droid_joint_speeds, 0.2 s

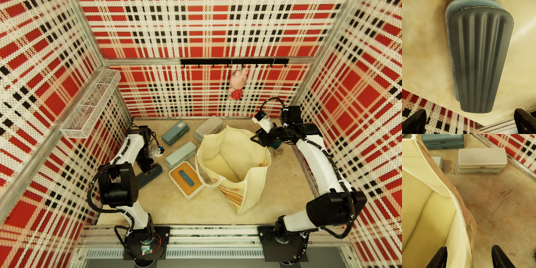R joints 3 86 89 -57 -30 -35, 368 -204 277, 48 52 -71, 73 -68 -1, 45. L joints 4 99 79 -74 -13 52, 292 360 117, -9 21 -97, -76 -65 -7, 88. Camera -118 57 886, 63 0 -77, 0 -100 -1

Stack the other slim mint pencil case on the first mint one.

[-0.19, 0.05, 0.32, -0.36, -0.10, -0.18, 0.49, 0.00, 0.02, 0.56, -0.55, 0.01, 0.00, 0.00]
